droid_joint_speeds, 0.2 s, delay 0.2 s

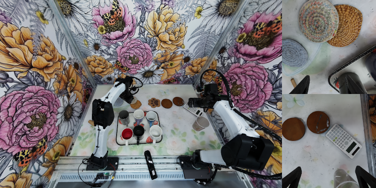R joints -10 82 71 -51 -2 -6, 347 -358 187, 48 -5 -88, -8 -100 2, 93. L joints -17 128 119 -76 -1 22, 436 169 113, 10 0 -99, -63 -77 -7, 59. Camera -65 58 794, 65 -1 -76, -1 -100 0

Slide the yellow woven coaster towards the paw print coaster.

[-0.01, -0.01, -0.03, 0.03, -0.02, -0.01, 0.00, -0.02, 0.29, 0.24, -0.12, -0.01, 0.01, 0.36]
